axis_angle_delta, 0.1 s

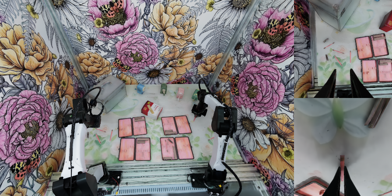R 438 -323 13, 2 -1 -100, -47 -88 0, 7. L 250 361 205, 47 1 -88, 0 -100 -1, 31. Camera -130 66 885, 64 0 -76, 3 -100 2

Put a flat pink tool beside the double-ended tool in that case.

right position: -0.3 0.5 2.8; rotation: 0.65 0.76 0.02 0.8; gripper: 0.2
left position: 0.0 0.0 0.0; rotation: -0.54 0.81 -0.23 0.1; gripper: 3.0
